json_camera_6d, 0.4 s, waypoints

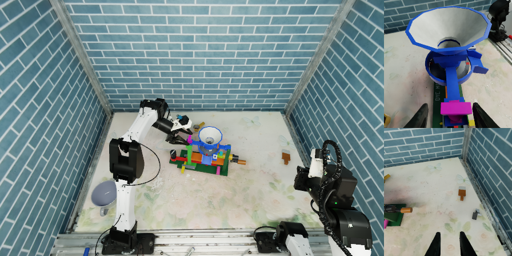R 395 147 675, 16 -31 94, 98 14 -12, 23. L -16 46 854, 84 47 26, -25 77 -59, 56. Camera 903, 1 -64 -77
{"right": {"position": [0.395, 0.147, 0.675], "rotation": [0.099, -0.941, -0.325, 0.983, 0.144, -0.117], "gripper": 0.023}, "left": {"position": [-0.016, 0.046, 0.854], "rotation": [0.482, -0.431, -0.762, -0.247, 0.768, -0.591], "gripper": 0.056}}

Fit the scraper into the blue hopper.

{"right": {"position": [0.395, 0.147, 0.675], "rotation": [0.100, -0.940, -0.326, 0.983, 0.145, -0.116], "gripper": 0.024}, "left": {"position": [-0.017, 0.047, 0.846], "rotation": [0.488, -0.446, -0.751, -0.242, 0.757, -0.607], "gripper": 0.056}}
